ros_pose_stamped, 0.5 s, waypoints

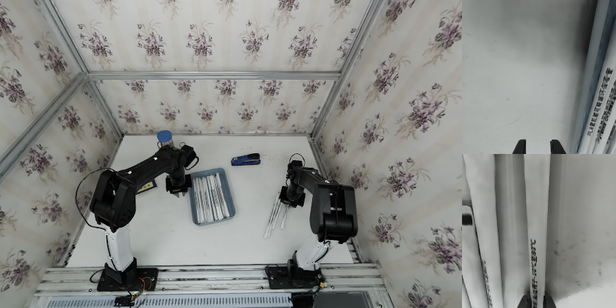R 283 -329 13, 0 0 -100, -39 -92 0, 7. L 308 149 74, -9 5 -100, 22 -97 -6, 16. Camera -128 -52 861, 64 -2 -76, -2 -100 1
right_pose: {position: {x: 0.2833, y: -0.3286, z: 0.0130}, orientation: {x: 0.980, y: -0.200, z: -0.002, w: 0.000}}
right_gripper: {position: 0.0069}
left_pose: {position: {x: 0.3085, y: 0.1491, z: 0.0737}, orientation: {x: -0.992, y: -0.113, z: 0.041, w: 0.028}}
left_gripper: {position: 0.0157}

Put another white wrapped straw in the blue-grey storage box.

right_pose: {position: {x: 0.2880, y: -0.2943, z: 0.0671}, orientation: {x: 0.985, y: -0.174, z: -0.011, w: 0.002}}
right_gripper: {position: 0.0060}
left_pose: {position: {x: 0.2472, y: 0.2206, z: 0.0923}, orientation: {x: -0.994, y: -0.105, z: 0.004, w: 0.002}}
left_gripper: {position: 0.0166}
